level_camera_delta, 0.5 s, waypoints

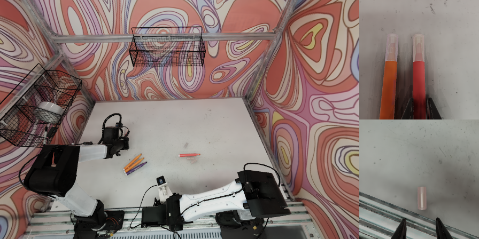R -59 733 141, -19 89 42, 92 1 39, 36. L -332 778 467, -2 76 65, 100 0 3, 14. Camera 792, -1 78 63, 100 1 0

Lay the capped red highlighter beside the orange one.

R503499504505500499501 L500502498499501500486
